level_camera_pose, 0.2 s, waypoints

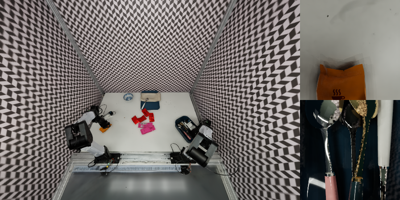R 344 853 313, -20 92 33, 86 1 51, 29. L -429 841 393, 15 98 14, 73 -1 -68, 78. Camera 899, -1 78 63, 100 1 0
R586713328480592533586501551029 L393710348515598514573499432078

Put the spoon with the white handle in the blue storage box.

R585710328479592533586501551030
